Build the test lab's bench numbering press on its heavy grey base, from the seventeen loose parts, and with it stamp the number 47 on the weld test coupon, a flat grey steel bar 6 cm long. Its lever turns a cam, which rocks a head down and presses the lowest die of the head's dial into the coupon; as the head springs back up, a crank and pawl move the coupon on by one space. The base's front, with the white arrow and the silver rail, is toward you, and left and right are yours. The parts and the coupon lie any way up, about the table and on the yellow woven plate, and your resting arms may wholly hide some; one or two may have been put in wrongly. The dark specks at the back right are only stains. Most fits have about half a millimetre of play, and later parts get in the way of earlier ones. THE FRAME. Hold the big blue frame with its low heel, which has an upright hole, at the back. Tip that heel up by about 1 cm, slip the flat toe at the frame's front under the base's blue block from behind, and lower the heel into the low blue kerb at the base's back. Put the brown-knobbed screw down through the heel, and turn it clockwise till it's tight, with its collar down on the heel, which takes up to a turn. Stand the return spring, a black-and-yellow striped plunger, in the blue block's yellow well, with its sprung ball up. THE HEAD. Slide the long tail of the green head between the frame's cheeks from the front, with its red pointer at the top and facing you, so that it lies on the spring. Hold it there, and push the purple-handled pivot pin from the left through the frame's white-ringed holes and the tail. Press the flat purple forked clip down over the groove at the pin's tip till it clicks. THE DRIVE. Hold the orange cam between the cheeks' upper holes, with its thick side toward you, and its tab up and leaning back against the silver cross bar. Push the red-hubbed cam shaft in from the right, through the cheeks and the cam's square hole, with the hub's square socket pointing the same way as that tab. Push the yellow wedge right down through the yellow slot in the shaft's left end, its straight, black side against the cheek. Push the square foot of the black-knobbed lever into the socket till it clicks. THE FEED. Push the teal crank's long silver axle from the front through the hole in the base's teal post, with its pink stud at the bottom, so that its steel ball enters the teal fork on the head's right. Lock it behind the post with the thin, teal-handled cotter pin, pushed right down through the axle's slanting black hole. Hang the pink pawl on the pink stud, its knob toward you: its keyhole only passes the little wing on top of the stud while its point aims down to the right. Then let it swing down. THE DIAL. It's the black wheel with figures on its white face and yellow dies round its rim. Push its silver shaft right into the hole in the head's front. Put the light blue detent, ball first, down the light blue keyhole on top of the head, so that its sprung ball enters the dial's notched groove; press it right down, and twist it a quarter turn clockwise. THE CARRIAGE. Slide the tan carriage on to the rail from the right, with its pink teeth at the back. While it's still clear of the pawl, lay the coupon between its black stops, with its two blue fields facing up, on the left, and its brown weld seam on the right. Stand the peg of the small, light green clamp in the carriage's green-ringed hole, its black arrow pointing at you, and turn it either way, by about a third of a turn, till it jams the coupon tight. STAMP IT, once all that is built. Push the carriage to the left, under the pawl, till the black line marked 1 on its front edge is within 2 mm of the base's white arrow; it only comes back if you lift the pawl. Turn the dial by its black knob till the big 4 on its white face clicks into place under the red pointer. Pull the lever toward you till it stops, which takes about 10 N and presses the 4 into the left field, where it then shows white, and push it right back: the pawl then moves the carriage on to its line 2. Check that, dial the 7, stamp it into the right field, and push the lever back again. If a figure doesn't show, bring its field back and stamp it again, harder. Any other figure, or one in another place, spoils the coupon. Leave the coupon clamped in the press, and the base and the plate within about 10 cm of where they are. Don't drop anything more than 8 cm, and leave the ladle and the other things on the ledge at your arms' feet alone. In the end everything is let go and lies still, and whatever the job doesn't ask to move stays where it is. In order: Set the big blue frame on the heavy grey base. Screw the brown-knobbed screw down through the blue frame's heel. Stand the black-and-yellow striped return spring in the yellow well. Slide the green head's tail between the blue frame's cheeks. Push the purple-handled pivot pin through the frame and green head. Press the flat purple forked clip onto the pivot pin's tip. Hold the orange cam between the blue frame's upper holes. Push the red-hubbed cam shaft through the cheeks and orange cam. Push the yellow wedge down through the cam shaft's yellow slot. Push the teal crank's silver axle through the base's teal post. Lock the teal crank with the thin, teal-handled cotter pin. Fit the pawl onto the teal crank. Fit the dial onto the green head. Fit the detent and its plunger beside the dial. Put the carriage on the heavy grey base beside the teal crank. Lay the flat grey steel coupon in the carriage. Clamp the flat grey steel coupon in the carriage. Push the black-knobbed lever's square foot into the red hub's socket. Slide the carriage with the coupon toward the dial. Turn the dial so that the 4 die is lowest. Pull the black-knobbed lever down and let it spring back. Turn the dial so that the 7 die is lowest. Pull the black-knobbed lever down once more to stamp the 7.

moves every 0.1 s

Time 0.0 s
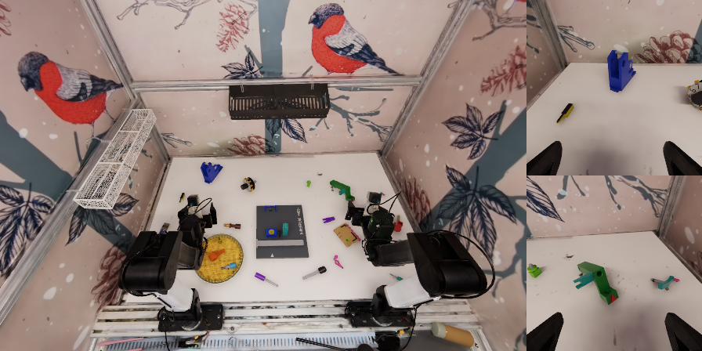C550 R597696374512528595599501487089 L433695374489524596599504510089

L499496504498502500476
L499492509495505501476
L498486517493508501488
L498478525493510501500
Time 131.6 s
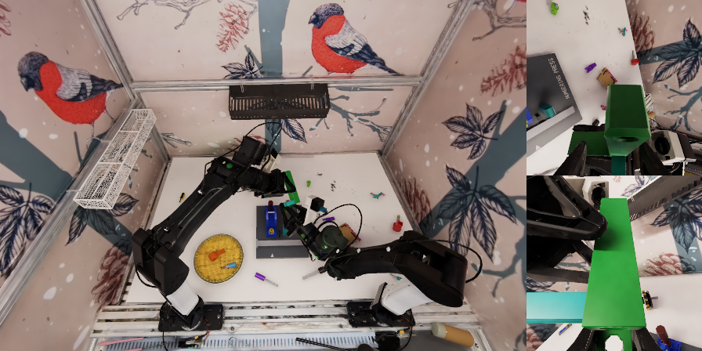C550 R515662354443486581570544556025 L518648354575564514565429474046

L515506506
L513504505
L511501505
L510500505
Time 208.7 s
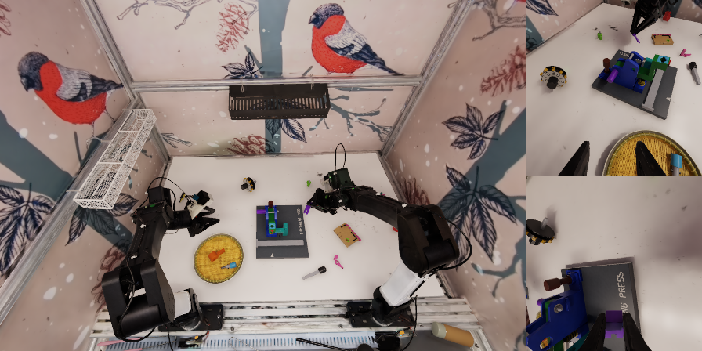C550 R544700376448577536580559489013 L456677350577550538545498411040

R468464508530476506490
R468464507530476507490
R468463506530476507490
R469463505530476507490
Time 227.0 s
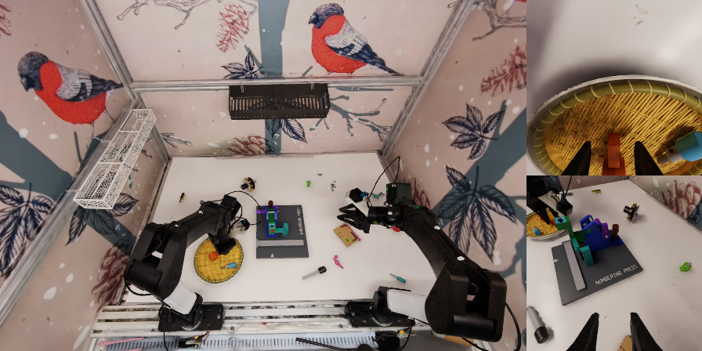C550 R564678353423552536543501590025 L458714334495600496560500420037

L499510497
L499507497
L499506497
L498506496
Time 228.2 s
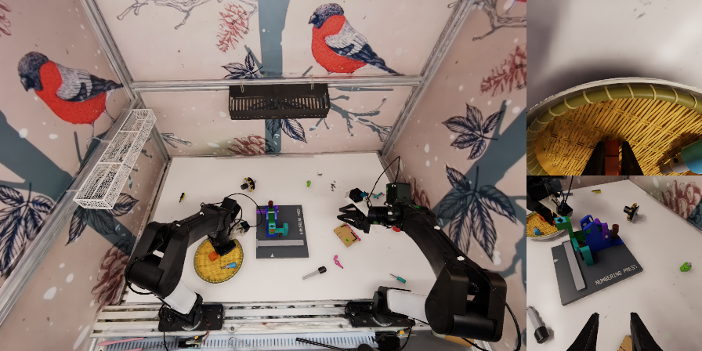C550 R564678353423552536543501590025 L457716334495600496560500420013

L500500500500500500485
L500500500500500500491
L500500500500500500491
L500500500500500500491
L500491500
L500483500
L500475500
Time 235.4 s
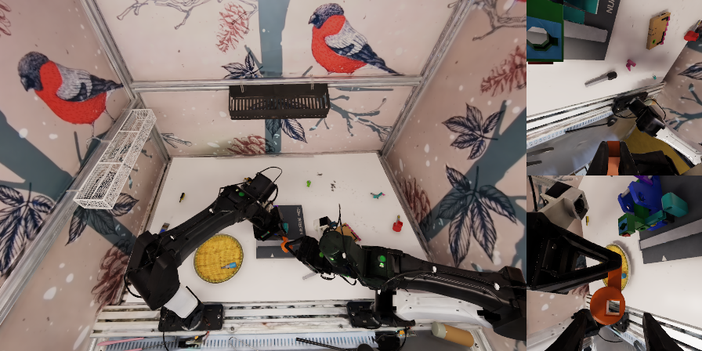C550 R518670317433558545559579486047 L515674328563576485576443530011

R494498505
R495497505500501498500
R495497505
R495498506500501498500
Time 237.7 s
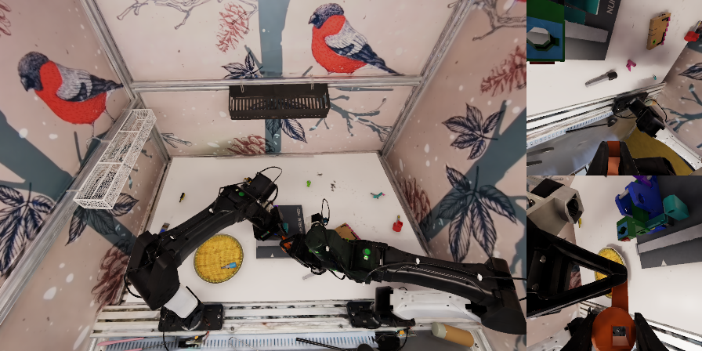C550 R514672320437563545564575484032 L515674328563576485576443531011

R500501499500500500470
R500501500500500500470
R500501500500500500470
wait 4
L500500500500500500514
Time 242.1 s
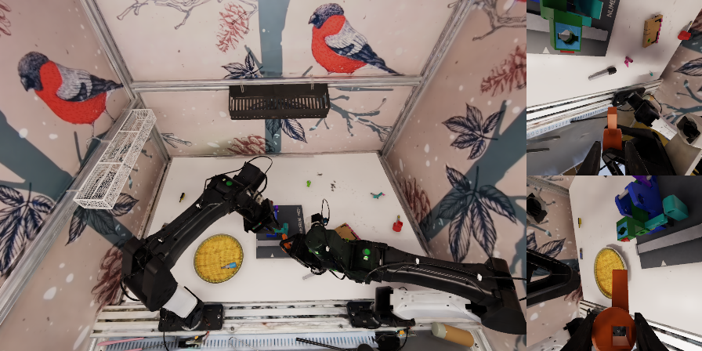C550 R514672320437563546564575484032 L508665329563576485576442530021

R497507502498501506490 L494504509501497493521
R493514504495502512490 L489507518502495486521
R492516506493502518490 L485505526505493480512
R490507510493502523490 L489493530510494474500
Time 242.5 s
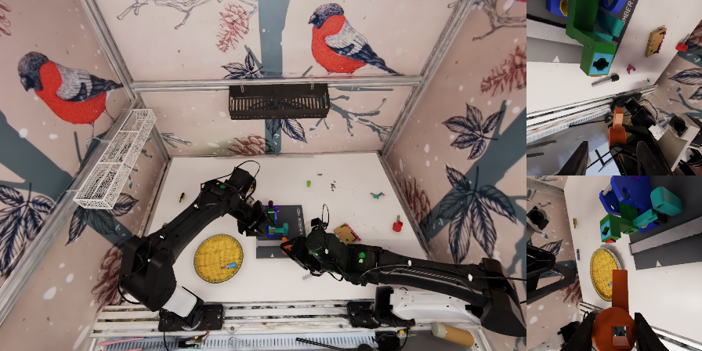C550 R514680321435562544559578479032 L502673334570571487569439540042

R489494514494501528490 L495481531515497471500
R490484516494501531490 L498477532516498470500
R492475519496499533490 L501471533517500470500
R495468520497497534490 L502466534518500470500
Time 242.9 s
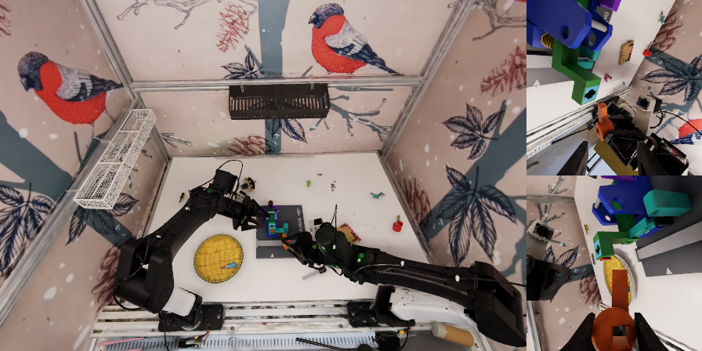C550 R515684328425549545540587470032 L500672343585553498549422539042

R497461523499495534490 L505456535519502471500
R499456523500493533490 L507451535518502473500
R495461514501492526490 L508459525514503480500
R496460513502491525490 L510452526514503482500
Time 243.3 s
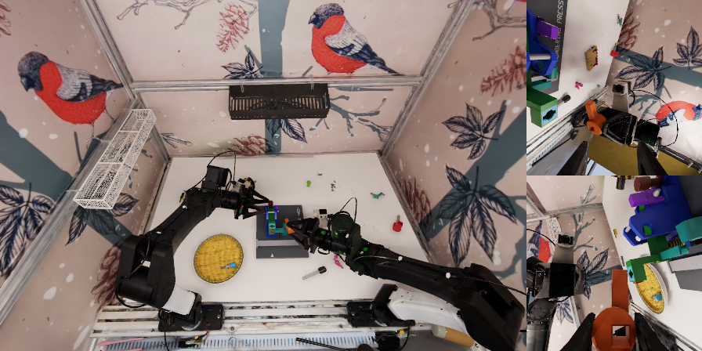C550 R517676338416529545516594469032 L501664352594533504531409529042

R498457515503490525490 L512442530514504482500
R500453521505490525490 L510448526513503485500
R498452519506489523490 L506459518511502489500
R494451511507488520490 L502474507508502494500
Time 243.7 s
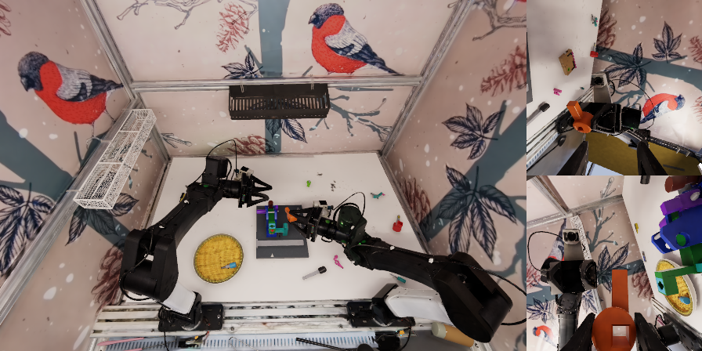C550 R518670346410513542499595469032 L503655358597522504521405523042

R489448507509489518490 L501481505506501496500
R488450505510490516490 L500483505506501497500
R488457504509492513490 L500483505506501497500
R491465505507493511490 L500485504506501497500
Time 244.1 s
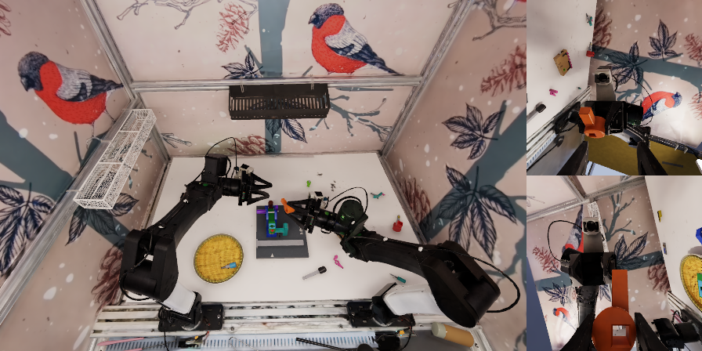C550 R515661348407499537489596474032 L504652359598520504519404520042

R493469504506495509490 L500491503504500498500
R494472504506495508490 L500497501
R494474504505496507490
R495475505505496507490
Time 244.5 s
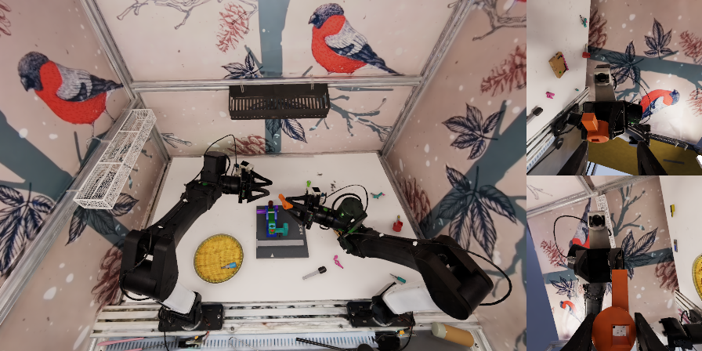C550 R514657349406494534485596477032 L504650359598518505517403517042

R495476505505497506490
R496478504504497506490
R497481503503497505490
R497483502503497504490
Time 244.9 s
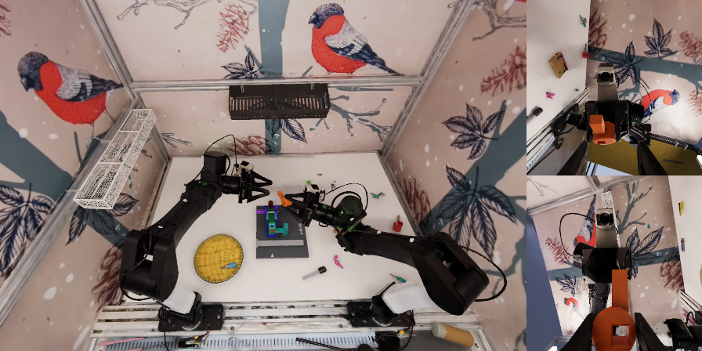C550 R513654350406490532482596478032 L504650359598518505517403517042

R498485502503498503490
R498486502503498503490
R499487501502498502490
R499487501502498502490
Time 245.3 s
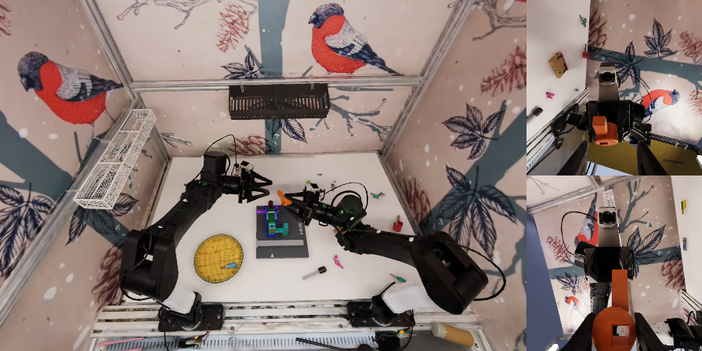C550 R513653351406489531482596479032 L504650360598518505517403517042

R499489501
R499494500
R500497500
hold
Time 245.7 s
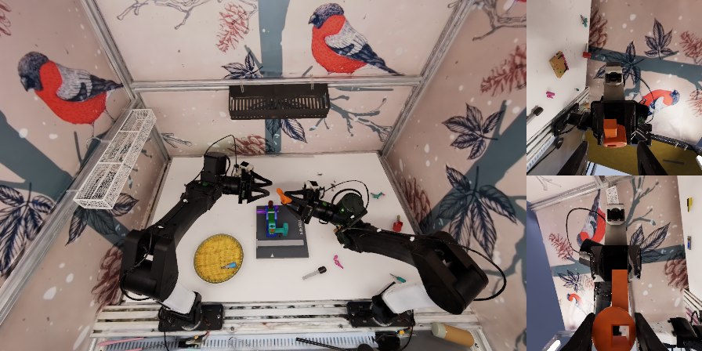C550 R513651351405487530481596480032 L504650359598519504518403518042

hold
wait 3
L506501499500501500500
L511502498500502500500
L516503498500504500500
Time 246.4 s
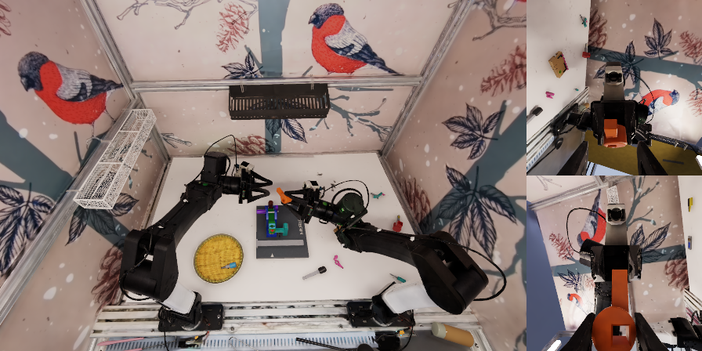C550 R513651351405487530481596480032 L504650359598518504517403518042

L519504498500504501500
L516506500499503501500
L514506504
L513505506500502501500
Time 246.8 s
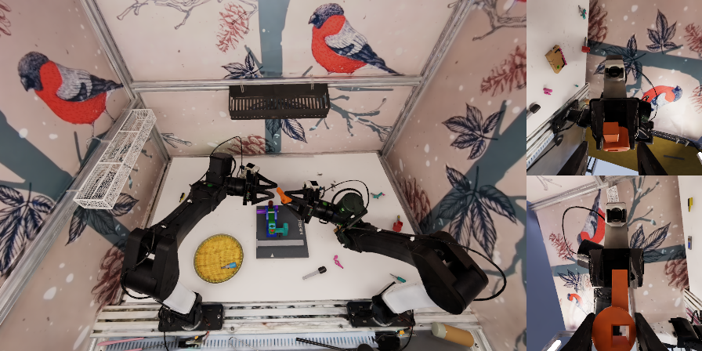C550 R513651351405487530481596480032 L508651357598518500518403518042

L513504506
L514504506500502501500
L514502506500502501500
L514501506501503500500
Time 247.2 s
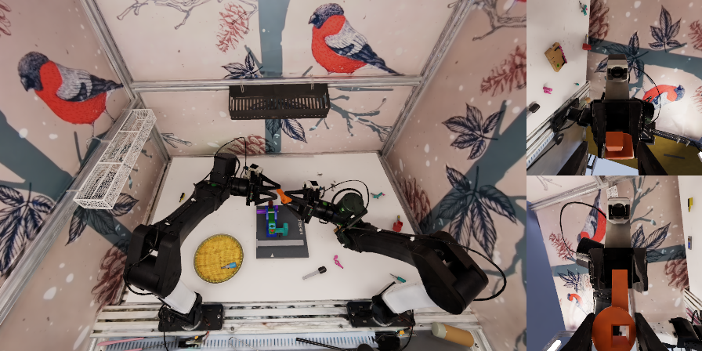C550 R513651351405487530481596480032 L510652357598519498519403518042

L512501506
L509502506
L507501506
L506499506
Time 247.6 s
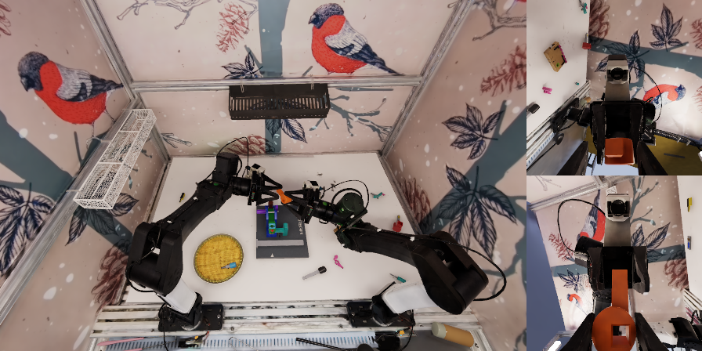C550 R513651351405488530481596480032 L512652357598519497519404518042

L506499505
L506499505
L505500504
L503501503
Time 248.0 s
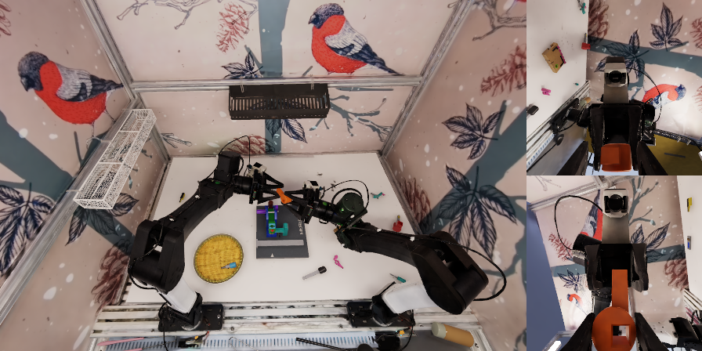C550 R513651351405488530481596480032 L513652358598519496519403517042

L501500502
hold
hold
hold
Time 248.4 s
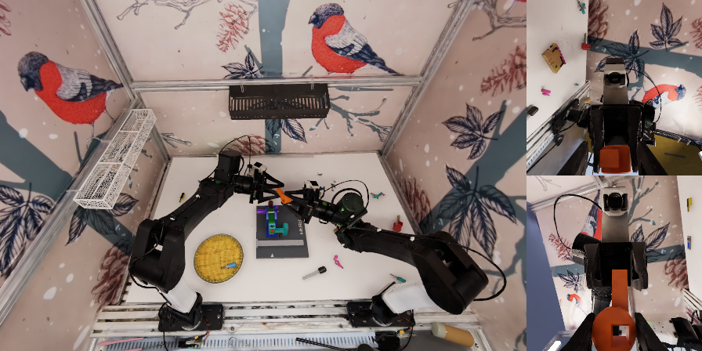C550 R513651351405488530481596480032 L513652358598519496519403517042

L500501500500500501460
L500501500500500501460
L500501500500500501480
R499502499 L500501499500500500487
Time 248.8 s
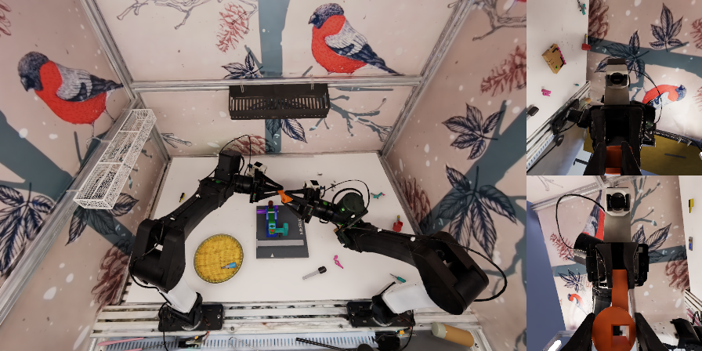C550 R513650351406487531480596481032 L513652359598519496519403517014

R499503499 L500501499500500500487
R499502499 L500501499500500500487
R499502499
R499503499
R499502500
R500503500
R500502500
R500502500
R500502500
R500502500
R500502500
R500502500
R500502500
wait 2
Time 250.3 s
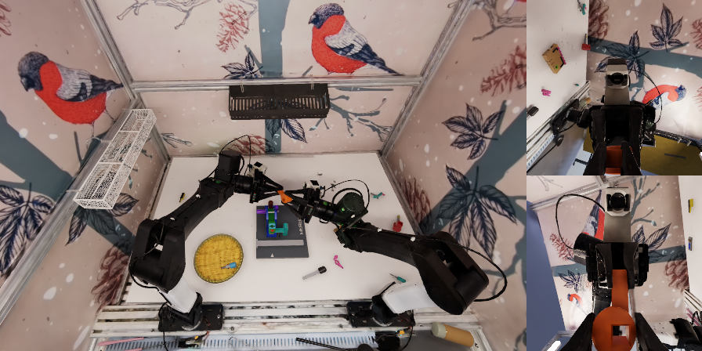C550 R513650351406487531481596481032 L513652359598519496519403517014

R500501500500500500514
R500501500500500500511
R500501500500501500510
hold
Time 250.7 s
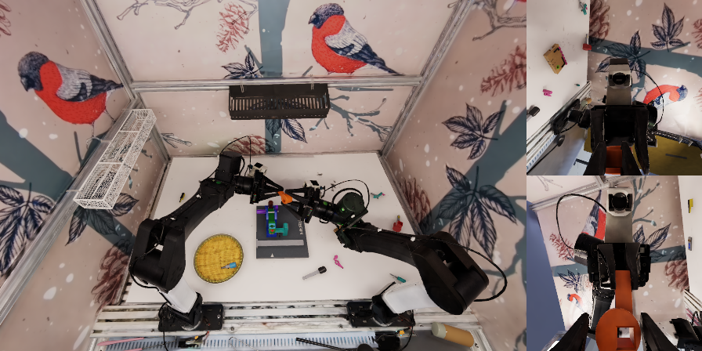C550 R513650351406487531481596481042 L513653358598519496520403517014

L499497500
L499497500
R507502498 L499497500
R514502495 L499497500
R513501495 L499497500
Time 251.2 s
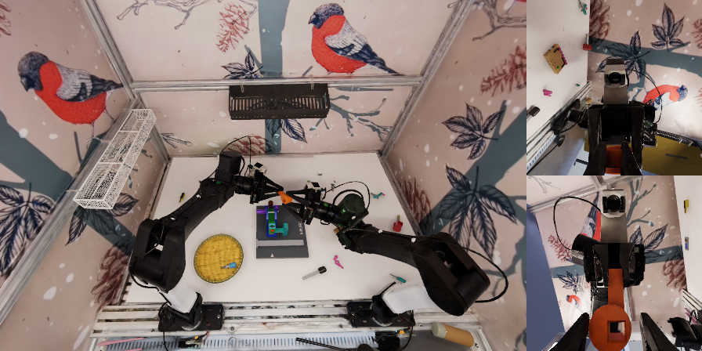C550 R514652351406488531481596479042 L513653358598519496520403517014

R515497495 L499497500
R514496494 L500498500
R515499494 L500498499
R511496494 L500498499
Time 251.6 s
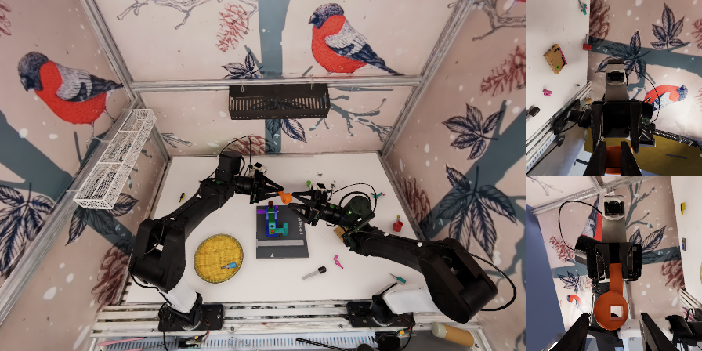C550 R519653350406489532482596479042 L513653358598519496520403517014

R509495494 L500497499
R508495494 L500498499
R510496494 L500498499
R511496495 L500498500
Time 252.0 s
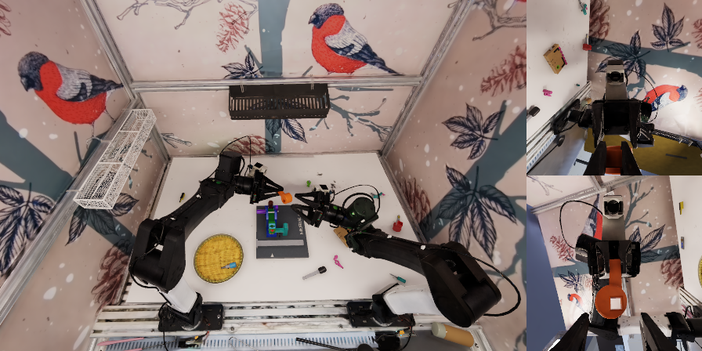C550 R521653349406489532482596479042 L513653358598519496520403517014

R511496495 L500498500
R508495495502498501500 L500498500
R505495496502498501500 L500498499
R502494496 L500498499
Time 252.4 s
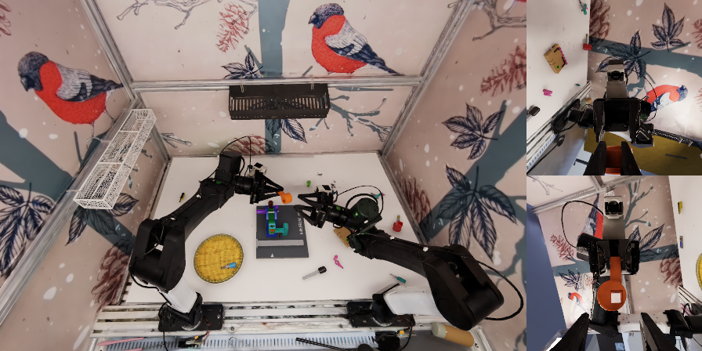C550 R523653348406489531482596479042 L513653358598520496520404517013

R502495497 L500498500
R502495498 L500498500
R502495498 L500498500
R502495498
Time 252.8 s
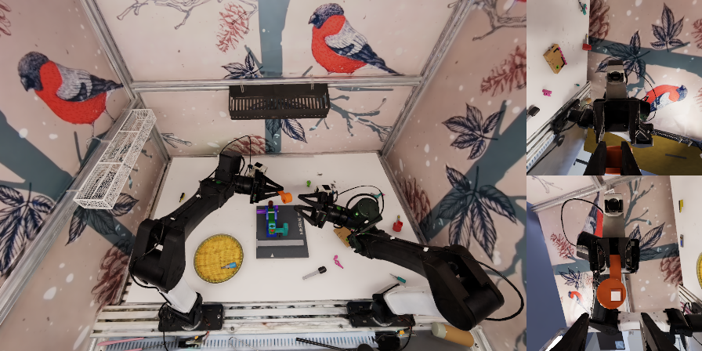C550 R523653348405489530482596479042 L513653359598519496520403517013

R501496499
R501498500
hold
hold
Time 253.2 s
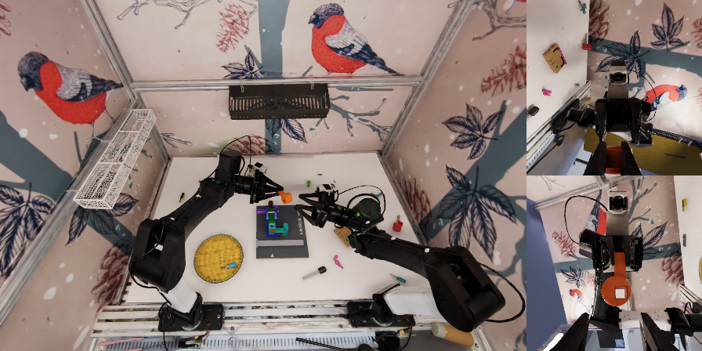C550 R523652347405487530481596481042 L513653358598519496520403517013

hold
hold
R506505501503507497513
R512507501506513494513
R519511503508519491508
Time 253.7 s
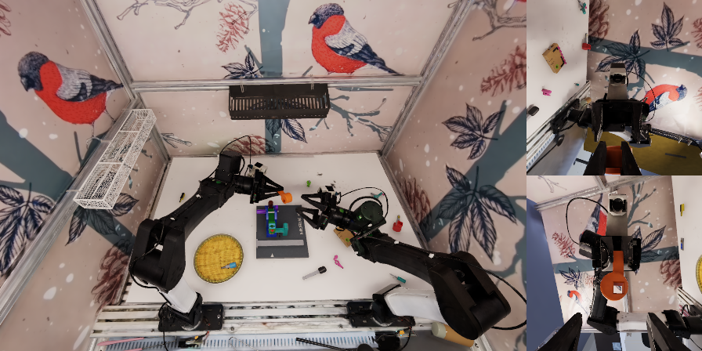C550 R525652346407488534482597485055 L513653358598519496520403517013

R523515507509523489500
R527523510508524486500
R530529512506525484500
R534531513506525482500
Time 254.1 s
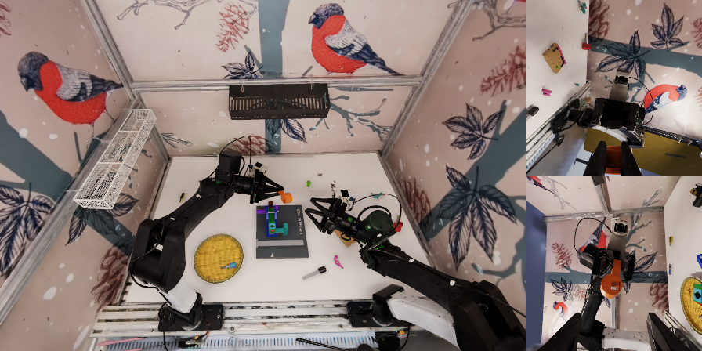C550 R533655346415491551489599499055 L513653358598519496520403517013

R537532512505525481500
R540535512504524480500
R542537511503523479500
R543538510502522478500
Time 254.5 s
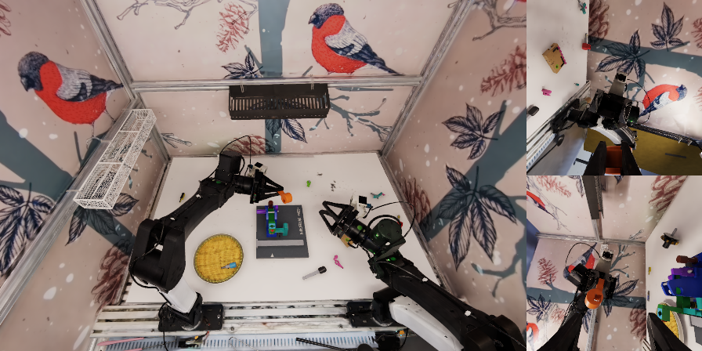C550 R546661348428499570505600507055 L513653358598519496520403517013

R543539508501520478500
R531532506499515482500
R531532504498513482500
R533533504498513481500
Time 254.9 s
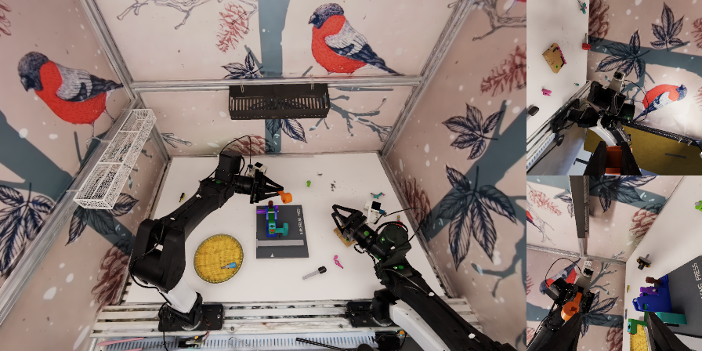C550 R557668350441506580521597508055 L513653358598519496520403517013

R531530503498512483500
R531531502497511483500
R533532501496511482500
R531529501496510483500
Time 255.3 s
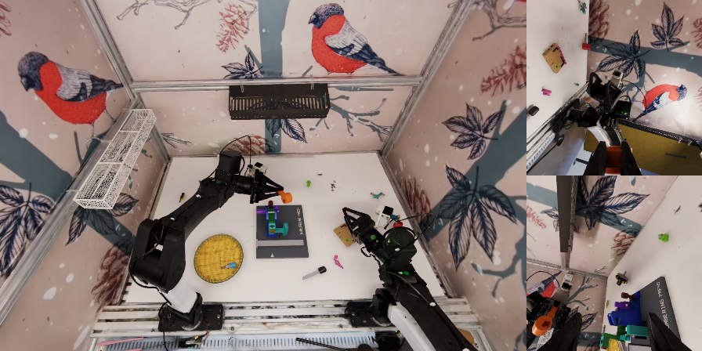C550 R569674351455513588536593504055 L513653358598519496520403517014

R530530500496509482500
R532531500495509481500
R529529499495508483500
R529530498494507483500
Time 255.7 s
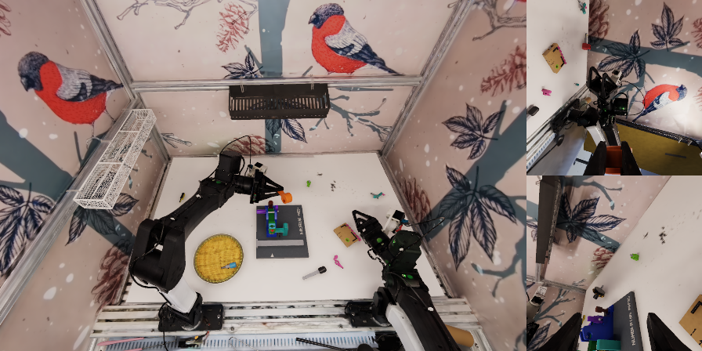C550 R580680351469521593550587497055 L513653358598519496520403517014

R530529498494506482500
R527526498495505484500
R528528498494504483500
R528529498492504482500
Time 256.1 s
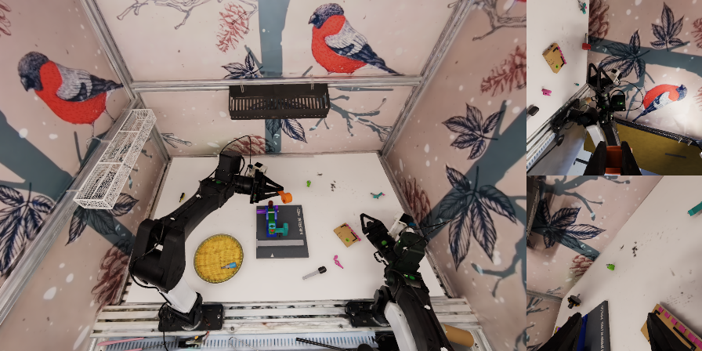C550 R591687351482528594562578488055 L513653358598519496520403517014

R525524499493504484500
R526523499493503482500
R530523500493504480500
R527519500494504483500
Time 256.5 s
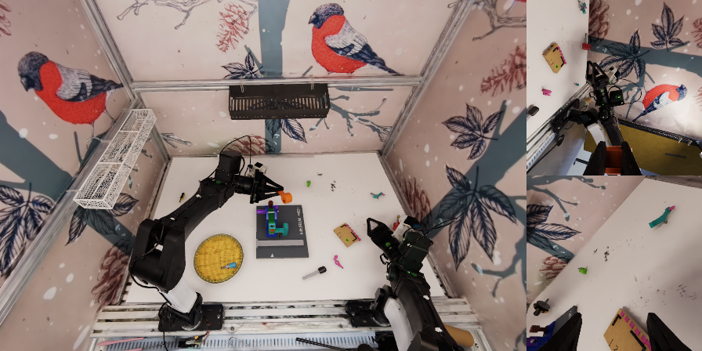C550 R599693350492537593570568479055 L513653358598519496520403517014

R529518501494504481500
R533517501493505479500
R528511502495505482500
R530512502493505481500
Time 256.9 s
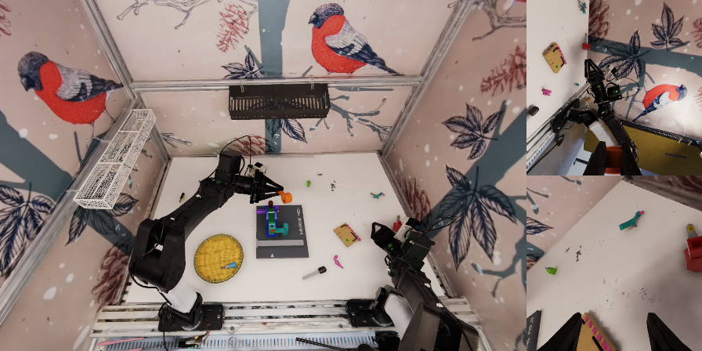C550 R608702349504547588578553468055 L513653358598519496520403517014

R534512503492505479500
R540512504490507476500
R539508506490506476500
R532500507493504480500
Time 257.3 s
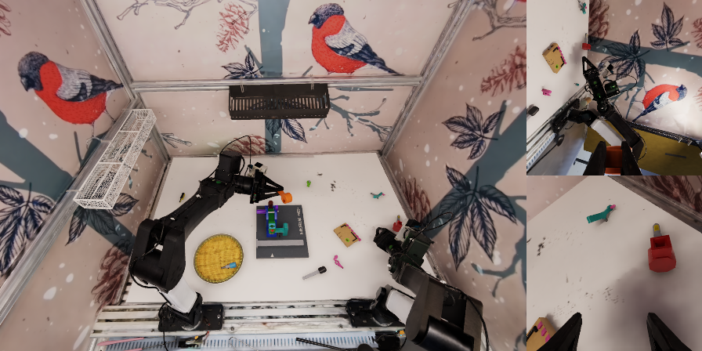C550 R617709348517556581584535458055 L513653358598519496520403517014

R530494508494504481500
R527496507493504483500
R523500506492504485500
R520501505493503487500
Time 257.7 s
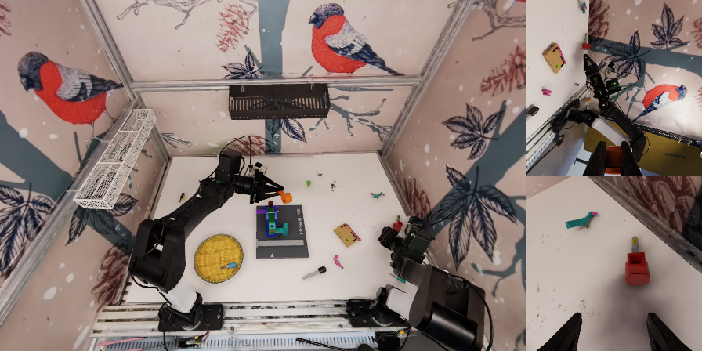C550 R624710348528559576586520452055 L513653358598519496520403517014

R517500505493502489500
R515498506493502489500
R514497506493502489500
R513500505491502490500
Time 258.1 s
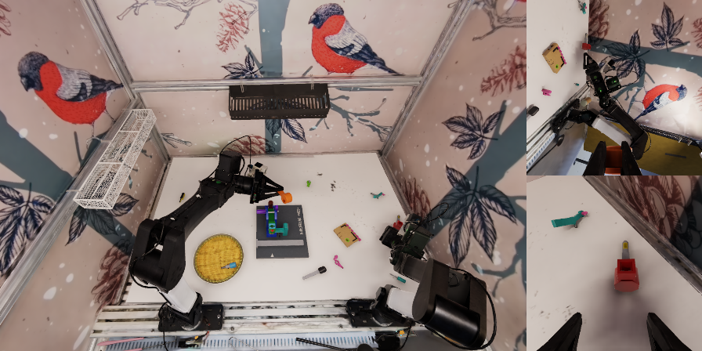C550 R627710349535560572586510450055 L513653358598519496520403517014

R513503503490502491500
R510503502492502494500
R506503501494501496500
R503502500496500498500
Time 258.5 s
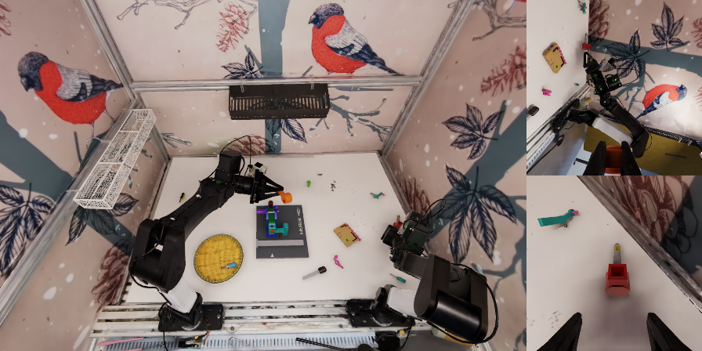C550 R629710349539561569586503449055 L513653358598519496520403517014

R502502501496500499500
R502502501496500499500
R502502501497500499500
R501502502
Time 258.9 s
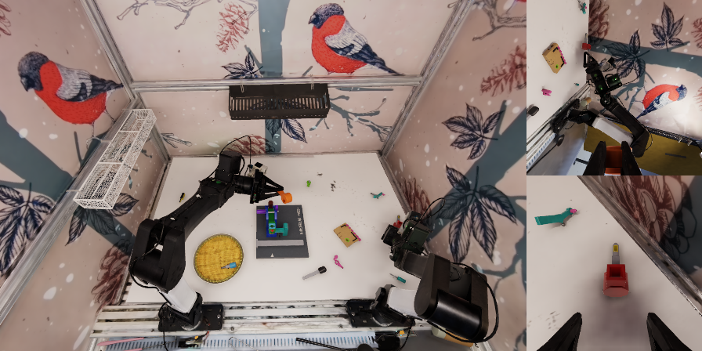C550 R630710349540562568586501449055 L513653358598519496520403517014

R500502501
hold
hold
hold
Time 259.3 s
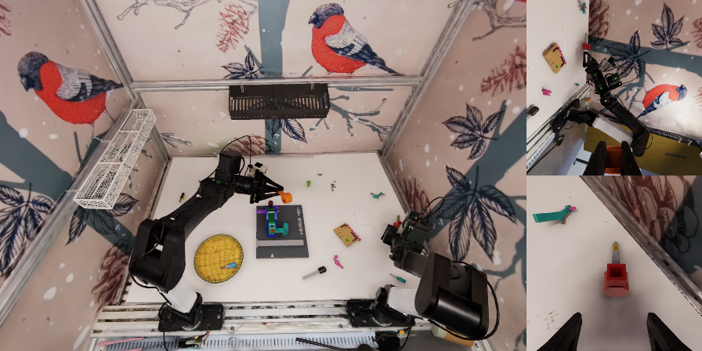C550 R630711349540563567586500449055 L513653358598519496520403517014

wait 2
R502502503
R504505506
R506506508
R508503511503501499500
